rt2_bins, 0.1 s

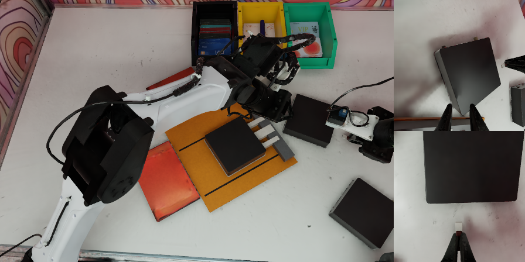R 305 -313 34, 29 24 -93, 91 -38 19, 6. L 360 -159 56, 4 -66 -75, -58 -63 52, 19. Camera 18 3 696, 42 6 -91, 2 -100 -5

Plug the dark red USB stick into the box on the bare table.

0 128 128 128 128 128 128 255 128 128 127 129 128 128 198
